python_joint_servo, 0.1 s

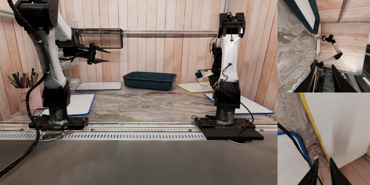R joints -18 122 91 -43 -4 -106, 450 -442 41, 29 -2 -96, 96 -3 29, 29. L joints 6 74 46 -13 72 -51, 301 172 230, 32 -92 -21, 9 -19 98, 39. Camera -591 5 314, 96 1 -29, 1 -100 0
right.servo_j([-0.315, 2.125, 1.592, -0.748, -0.067, -1.855])
right.gripper.move(0.029)
left.servo_j([0.097, 1.295, 0.799, -0.222, 1.263, -0.891])
left.gripper.move(0.039)

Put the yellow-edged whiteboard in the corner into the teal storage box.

right.servo_j([-0.336, 2.156, 1.626, -0.769, -0.110, -1.914])
right.gripper.move(0.028)
left.gripper.move(0.040)
